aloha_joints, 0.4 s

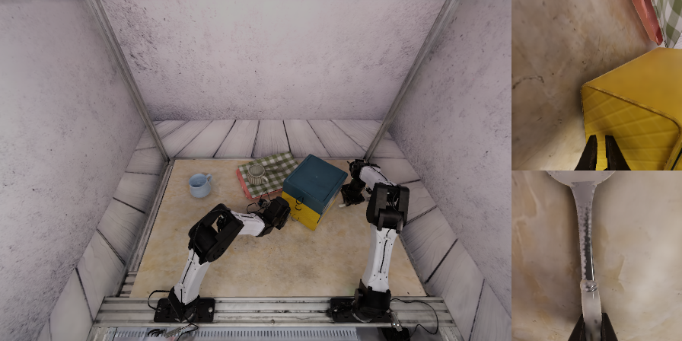R joints -9 135 108 -63 0 66, 443 -385 14, -1 -1 -100, -97 -24 1, 14. L joints -48 122 68 15 -5 -96, 379 -82 38, 60 -51 -62, 48 -40 78, 6. Camera -129 57 903, 66 0 -75, 0 -100 0
[-0.832, 2.134, 1.184, 0.267, -0.087, -1.667, 0.06, -0.161, 2.358, 1.883, -1.101, 0.004, 1.148, 0.14]

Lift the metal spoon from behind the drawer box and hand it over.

[-0.832, 2.134, 1.184, 0.267, -0.087, -1.667, 0.07, -0.172, 2.383, 2.191, -1.411, -0.011, 1.126, 0.00]
